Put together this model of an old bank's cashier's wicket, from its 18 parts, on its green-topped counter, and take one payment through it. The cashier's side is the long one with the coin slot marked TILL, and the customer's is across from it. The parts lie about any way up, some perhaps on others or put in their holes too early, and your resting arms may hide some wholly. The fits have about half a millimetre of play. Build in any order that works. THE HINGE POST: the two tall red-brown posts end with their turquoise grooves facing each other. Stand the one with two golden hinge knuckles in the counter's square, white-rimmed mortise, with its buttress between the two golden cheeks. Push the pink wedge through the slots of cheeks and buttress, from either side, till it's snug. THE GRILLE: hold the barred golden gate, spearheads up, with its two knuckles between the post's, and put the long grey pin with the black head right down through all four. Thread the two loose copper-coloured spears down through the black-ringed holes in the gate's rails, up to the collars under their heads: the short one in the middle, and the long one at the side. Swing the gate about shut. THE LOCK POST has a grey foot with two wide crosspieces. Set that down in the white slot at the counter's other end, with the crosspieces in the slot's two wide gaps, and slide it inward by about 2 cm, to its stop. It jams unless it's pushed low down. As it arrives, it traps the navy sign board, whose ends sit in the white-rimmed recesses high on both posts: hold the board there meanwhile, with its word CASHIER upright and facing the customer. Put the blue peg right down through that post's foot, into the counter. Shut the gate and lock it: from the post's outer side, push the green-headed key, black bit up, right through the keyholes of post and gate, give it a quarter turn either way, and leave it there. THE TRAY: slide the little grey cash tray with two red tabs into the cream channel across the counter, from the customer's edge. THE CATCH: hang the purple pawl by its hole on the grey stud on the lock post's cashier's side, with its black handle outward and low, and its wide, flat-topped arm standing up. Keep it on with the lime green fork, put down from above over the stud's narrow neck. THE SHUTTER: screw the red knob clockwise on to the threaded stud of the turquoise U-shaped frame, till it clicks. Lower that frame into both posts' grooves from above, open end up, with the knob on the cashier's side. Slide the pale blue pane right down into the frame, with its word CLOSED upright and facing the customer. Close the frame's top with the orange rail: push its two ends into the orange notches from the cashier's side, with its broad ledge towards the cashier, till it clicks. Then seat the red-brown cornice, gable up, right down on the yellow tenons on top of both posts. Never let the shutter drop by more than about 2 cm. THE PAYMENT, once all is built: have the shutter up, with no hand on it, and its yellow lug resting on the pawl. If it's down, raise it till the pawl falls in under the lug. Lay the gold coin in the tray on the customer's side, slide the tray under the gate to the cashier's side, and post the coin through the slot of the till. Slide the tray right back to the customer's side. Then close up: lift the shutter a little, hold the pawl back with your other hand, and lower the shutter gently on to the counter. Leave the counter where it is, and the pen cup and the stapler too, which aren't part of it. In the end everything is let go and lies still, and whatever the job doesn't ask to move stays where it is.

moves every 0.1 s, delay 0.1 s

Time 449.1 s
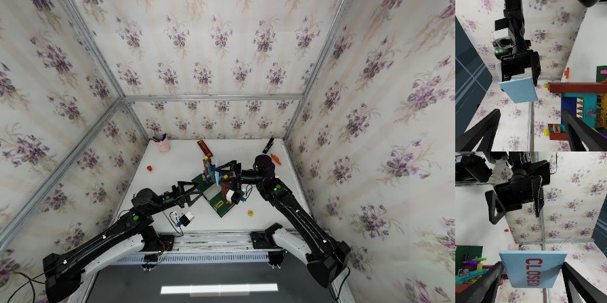C550 R488630327401510505491402515075 L472638318593495536503600505083

R492505467515482506490
R494504473513486506490
R496504477511488506490
R497505480509490505490
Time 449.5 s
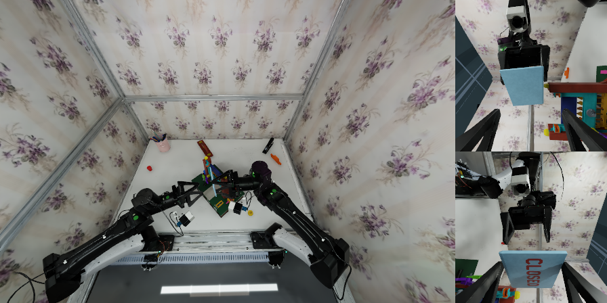C550 R486634318401507488492400504075 L472638318593495536503600505083

R498503483508491504490
R498501485507493504490
R498501487506494504490
R498502487505494504490
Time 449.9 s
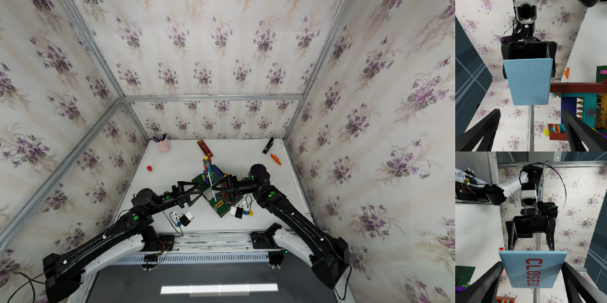C550 R485637314402506481494400499075 L472638318593495536503600505083

R498502489505495503490
R498502489505495503490
R498501491505496503490
R499499493504497503490
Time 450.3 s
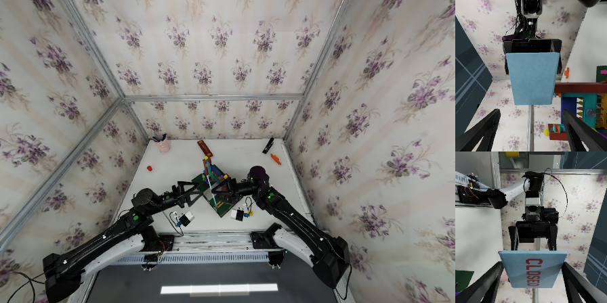C550 R485638311403506478495400497075 L472638318593495536503600505083

R499498495503498503490
R499497496503498503490
R499497496503498502490
R499498496502498502490
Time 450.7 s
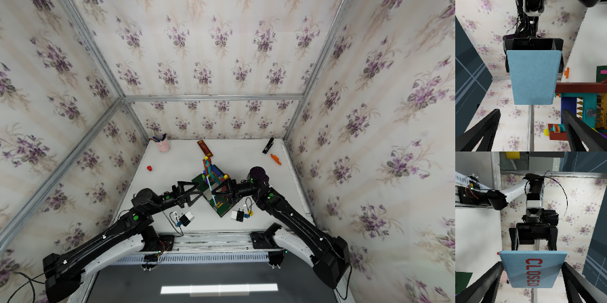C550 R485639310403505476496400496075 L472638318593495536503600505083

R499498497
R499499498
hold
hold
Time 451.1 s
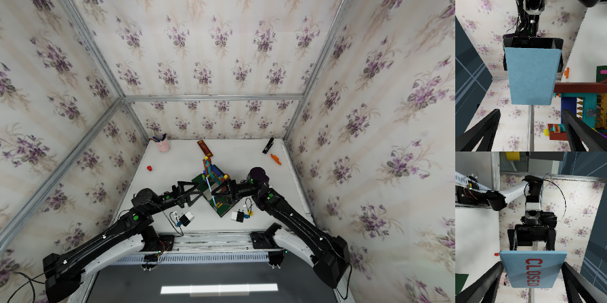C550 R485638310403504475497400493075 L472638318593495536503600505083

hold
hold
hold
L505499501502499501500
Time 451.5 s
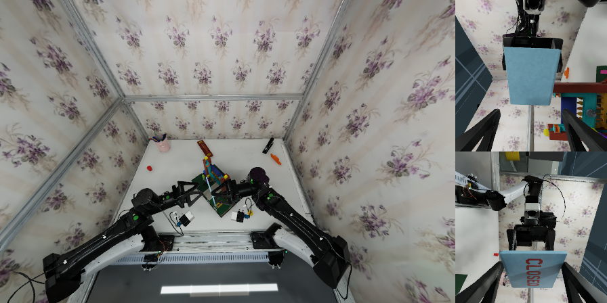C550 R485638309403504475498400493075 L472638318593495536503600505083

L509497501504498501500
L508496502504498500500
L507491503504498499500
L505487504504497498500
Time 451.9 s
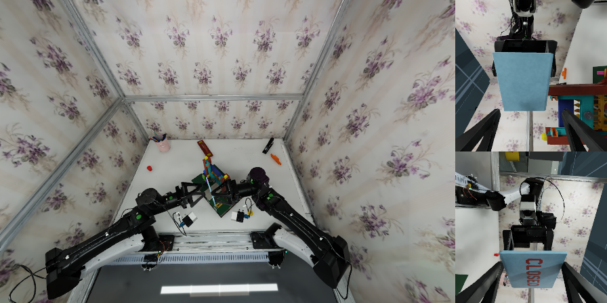C550 R485638309403504475498400494075 L475641319593498536500600506083

L507486503504498497500
L507485503504498497500
L507485504503498497500
L505484503503499496500
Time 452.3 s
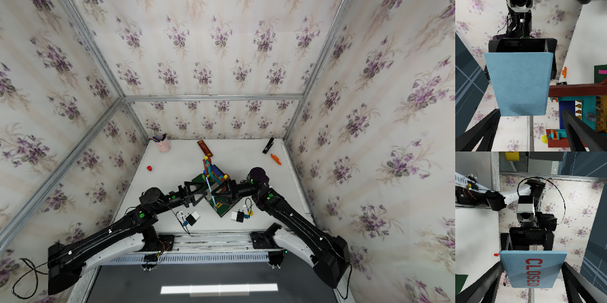C550 R485638309403504475498400494075 L478641320593499537499600507083

L503484502503499496500
L500485500503499496500
L499485499503499496500
L499486499503499496500
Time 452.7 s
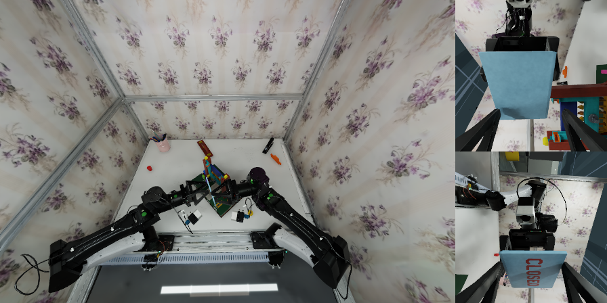C550 R485638309403504475498400494075 L479641321593498537499600507083

L500487499503499497500
L500488499502500497500
L499491500
L499496500
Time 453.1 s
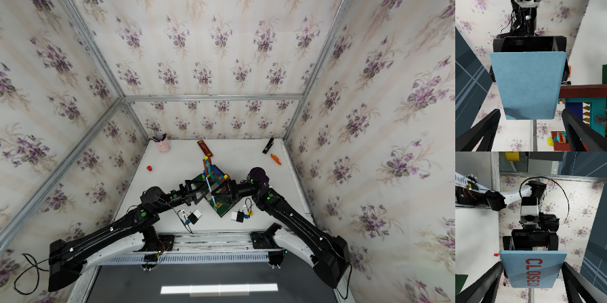C550 R485638309403504475498400494075 L479638321593495537501600509083

hold
hold
L500502501
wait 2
L501502500
L501502500
L502502500498500500500
L502503500
L503503502
L504503502
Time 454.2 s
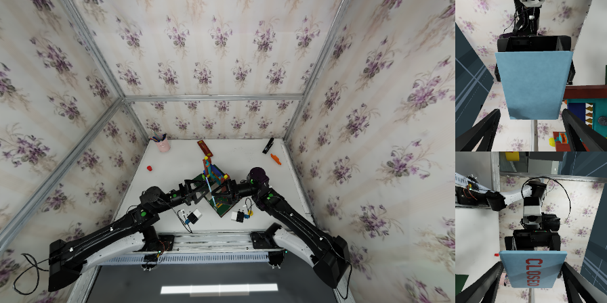C550 R485638309403504475497400494075 L479637321593494537502600509083

L504502502
L504500502
L505499501
L505498501
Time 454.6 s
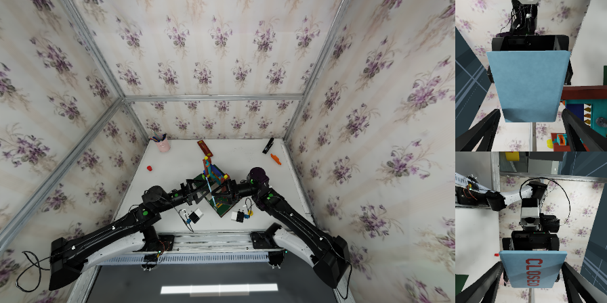C550 R485638309403504475497400494075 L480638321593496537501600508083

L505497501
L504496501
L503497501
L502498501
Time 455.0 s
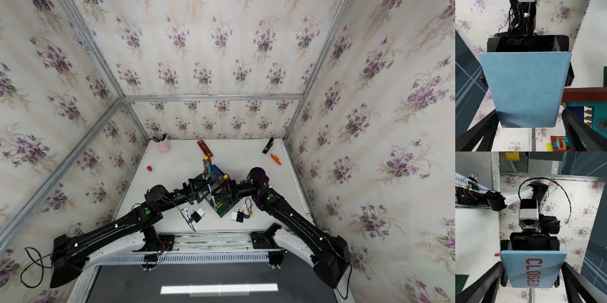C550 R485638309403504475497400494075 L482639322593496537501600508083

L501498500
L501498500
L501498500
hold
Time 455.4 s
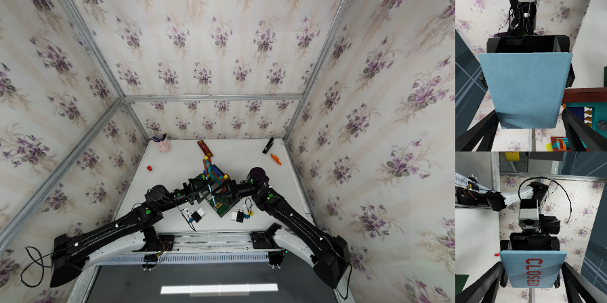C550 R485638309403504475497400494075 L482639322593496537501600508083

hold
hold
hold
hold
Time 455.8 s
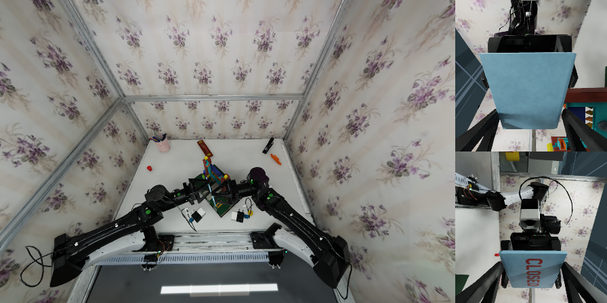C550 R485638309403504475497400494075 L482638322593496538501600508083

L500500500500500500460
L500500500500500500460
L500501500500500500460
L500501500500500500460
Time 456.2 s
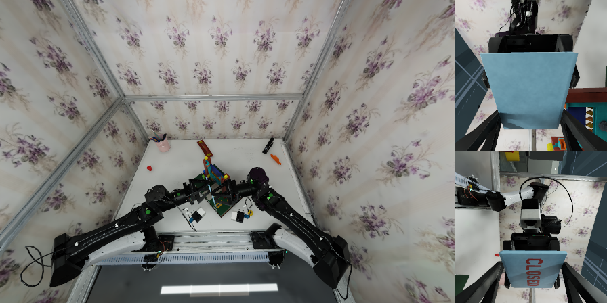C550 R485638309403504475497400494075 L482638322593496538501600508075

L500501500500500500460
hold
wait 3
R500499500501500500514
R500499500501500500510
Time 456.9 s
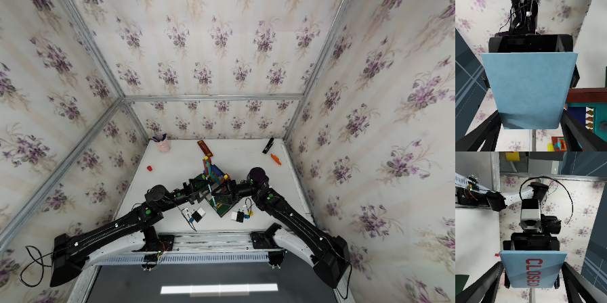C550 R485638309403504475497400494075 L482638322593496538501600508075

R500499500501500500509
hold
hold
hold
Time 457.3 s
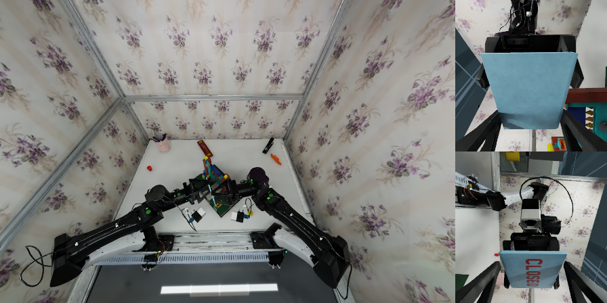C550 R485638309403504475497400493083 L482638322593496538502600508075

hold
L500501501
R512499503
R524500506
R527502506495501499500
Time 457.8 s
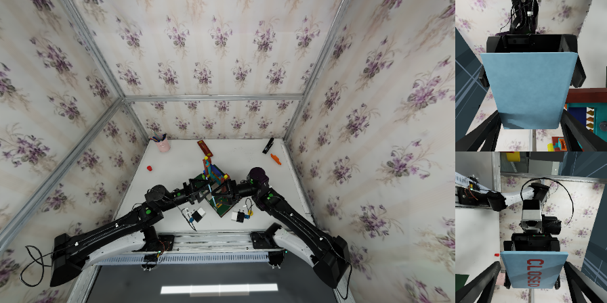C550 R487638311403505476497400493083 L482638322593495538502600508075

R524504502491501498500
R514503500484503496500
R509501504478506494500
R508494518475511493500
